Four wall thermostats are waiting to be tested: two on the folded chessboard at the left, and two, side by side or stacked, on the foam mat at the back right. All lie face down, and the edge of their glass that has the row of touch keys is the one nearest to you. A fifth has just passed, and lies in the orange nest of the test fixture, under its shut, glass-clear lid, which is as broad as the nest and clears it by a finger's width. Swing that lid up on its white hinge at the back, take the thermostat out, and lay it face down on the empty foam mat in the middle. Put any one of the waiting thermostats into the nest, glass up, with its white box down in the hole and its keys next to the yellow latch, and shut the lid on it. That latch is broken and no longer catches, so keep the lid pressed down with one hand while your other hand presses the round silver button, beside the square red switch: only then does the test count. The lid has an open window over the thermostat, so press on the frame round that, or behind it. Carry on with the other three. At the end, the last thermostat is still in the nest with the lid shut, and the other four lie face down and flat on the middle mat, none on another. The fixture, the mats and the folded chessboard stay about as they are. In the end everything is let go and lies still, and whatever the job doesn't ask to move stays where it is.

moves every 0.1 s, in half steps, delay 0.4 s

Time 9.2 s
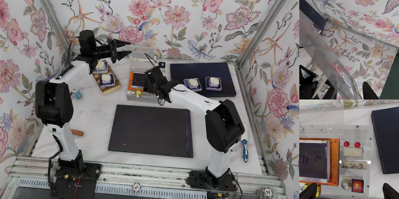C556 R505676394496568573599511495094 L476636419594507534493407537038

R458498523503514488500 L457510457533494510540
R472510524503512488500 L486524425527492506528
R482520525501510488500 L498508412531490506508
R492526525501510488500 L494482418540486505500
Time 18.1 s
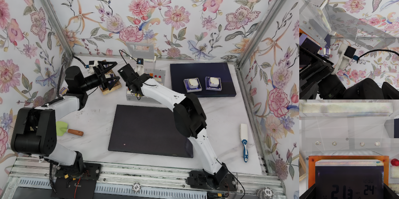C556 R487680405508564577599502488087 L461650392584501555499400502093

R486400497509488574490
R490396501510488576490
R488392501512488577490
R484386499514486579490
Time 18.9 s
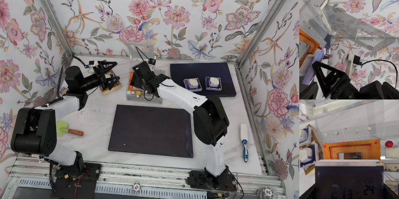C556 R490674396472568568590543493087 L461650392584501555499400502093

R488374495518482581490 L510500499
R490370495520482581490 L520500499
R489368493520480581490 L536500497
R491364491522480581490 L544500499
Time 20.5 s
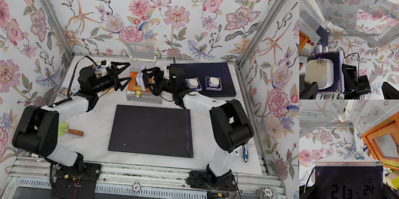C556 R492662392419522555518598488087 L477649390584500554500400501093

R497436492522492520490 L505512508
R499432490523494516490 L499512508
R499432490525494514490 L499512508
R501434492525496512490 L498510506
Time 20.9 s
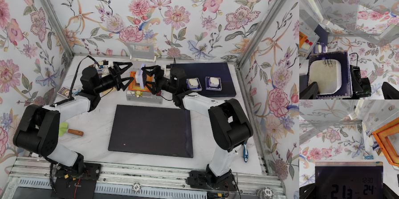C556 R491660393417514554509599488087 L479649390584500554500400501093

R501436492525496512490 L500512506
R501440492523496510490 L500508506
R504446494521498511490 L500504504
R504454494517498509490
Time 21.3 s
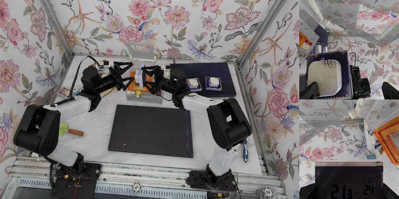C556 R490659393416512553506599488087 L479649390584500555500400501093

R504462496512500505490
R502470496508500503490
R502480498506500502490
R500492500
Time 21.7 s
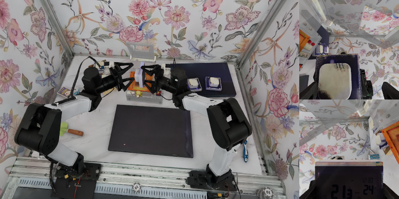C556 R490656392415506552503600494087 L479651391584501555500400503093

hold
R500506502
R500506502
R500506502
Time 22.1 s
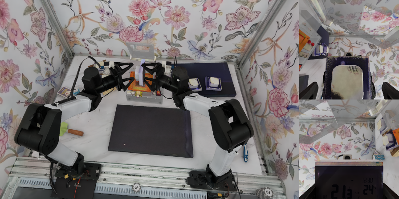C556 R490651391415501552501600499087 L479651391584501555500400502093

R500504502
R500504502
R500506502
R500504502
R500504502
R500504502
R500504502
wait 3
R490500495 L508504495500502500478
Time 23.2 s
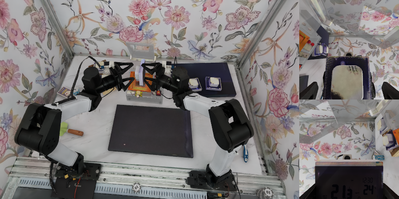C556 R490652392415502552502600498087 L479650391584501555500400502093

R481500487500496500490 L517506491500506500478
R475500484 L521508488500506500489
R475500482500494500490 L521512488500506500500
R477500484500494500490 L514512493
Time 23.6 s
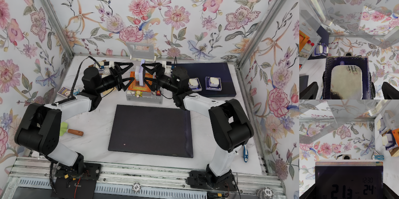C556 R490652392415502552502600498087 L479650391584501555500400502084

R481500487 L506510498
R487500493 L502510498498502500463
R489500493 L500510498498500502463
R489504493 L500506498498500500480
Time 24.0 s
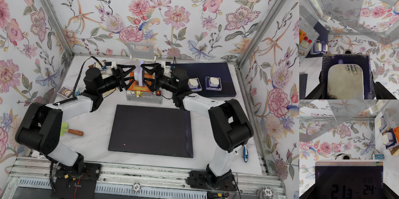C556 R489652390414502551502600498087 L482650390585500552500400501072

R489506493 L500504498500500500485
R489506493 L502504496500502500485
R489506493 L500504496500502500485
R489506493498498500514 L500504498
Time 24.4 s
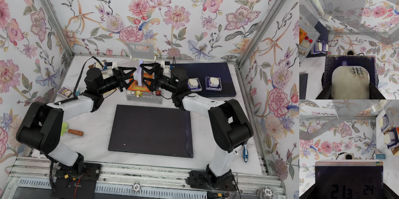C556 R489651390414501551501600499087 L482651390585501552500400502051

R489506493498498500508 L500504498
R491506493498498500507 L500504498
R504506504
R513506511
R511506509
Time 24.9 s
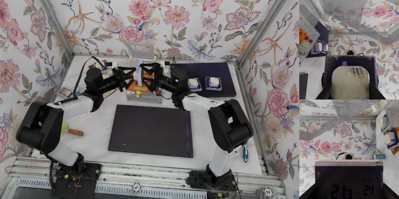C556 R487651389413501550501600499093 L482652390585501552500400502051

R523506516498506500500 L486498507502496500490
R538506527498510500500 L473498516502492500490
R564508525501508484500 L468500494505496516490
R584510518504506470500 L460502473508500529490
R569508505504502468500 L467502464508502531490
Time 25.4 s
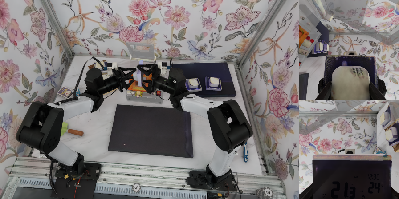C556 R486651388413502549501600499093 L482652390585501552500400502051

R568510497505498462500 L476502448515508537490
R566522497505494456500 L482516441515510543490
R554530498501494460500 L484526451509508537490
R565536505501494458500 L490536451509508541490
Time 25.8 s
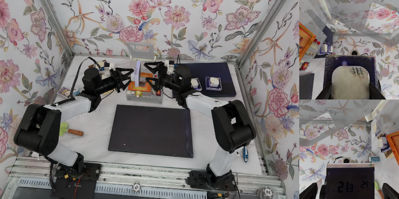C556 R498651393417508555510600500093 L478653388584507554508400501051

R567542505501494454500 L500544448509510545490
R556536502501494460500 L501540456509508539490
R561540508501494458500 L509542457511508541490
R563550509501492454500 L511544461515508545490
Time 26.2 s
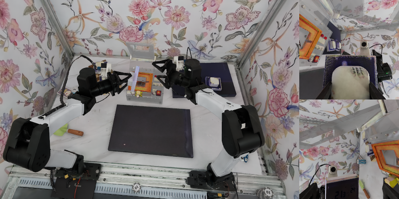C556 R507653395420521555528596503093 L476654381584518551524403494051

R553542508501494460500 L508538469513504539490
R559556514499494456500 L512538469515506541490
R565574517494496452500 L512538473517504545490
R557570516493498458500 L509528481517502537490
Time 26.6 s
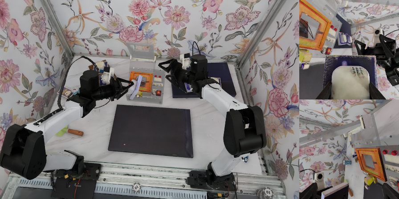C556 R517655398425535556546589507093 L478661375582532547542410488051

R568570519495500454500 L513528481517504541490
R571570517496498452500 L513530485519504543490
R559560518497498458500 L509522491517502537490
R570564519497500456500 L515524491517504541490
